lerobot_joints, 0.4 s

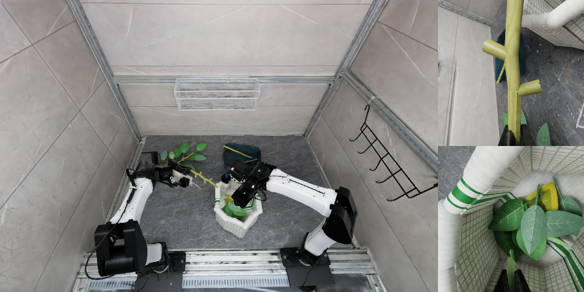R joints 51 94 81 -65 -10 5, 191 -23 155, -2 27 -96, 72 -66 -20, 8. L joints 4 77 55 -30 55 112, 329 193 214, 42 -79 -45, -55 17 -82, 9. Camera -127 77 902, 65 -3 -76, -4 -100 1
{"right_j1.pos": 50.9, "right_j2.pos": 94.1, "right_j3.pos": 80.6, "right_j4.pos": -65.4, "right_j5.pos": -10.4, "right_j6.pos": 5.2, "right_grip.pos": 8, "left_j1.pos": 3.9, "left_j2.pos": 76.9, "left_j3.pos": 55.5, "left_j4.pos": -30.1, "left_j5.pos": 54.6, "left_j6.pos": 112.3, "left_grip.pos": 10}

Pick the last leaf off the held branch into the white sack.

{"right_j1.pos": 50.4, "right_j2.pos": 96.4, "right_j3.pos": 77.6, "right_j4.pos": -63.9, "right_j5.pos": -11.3, "right_j6.pos": 2.4, "right_grip.pos": 0, "left_j1.pos": 2.4, "left_j2.pos": 84.3, "left_j3.pos": 65.7, "left_j4.pos": -30.2, "left_j5.pos": 45.4, "left_j6.pos": 108.3, "left_grip.pos": 0}
